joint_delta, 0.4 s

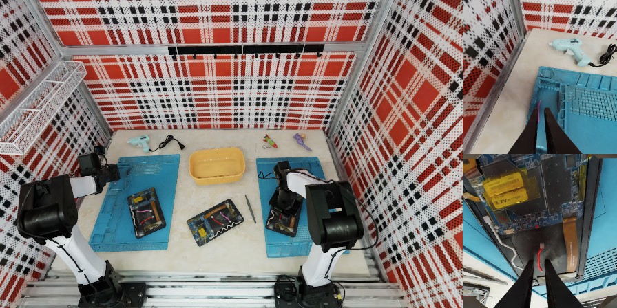R joints 8 100 56 -47 -1 39, 278 -263 19, -3 1 -100, -53 -85 1, 15. L joints 18 106 54 12 3 3, 456 444 72, 74 18 -65, 23 -97 -1, 9. Camera -135 -86 873, 65 2 -76, 1 -100 -2

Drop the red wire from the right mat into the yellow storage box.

R499509495520505504490 L500500500500500500499
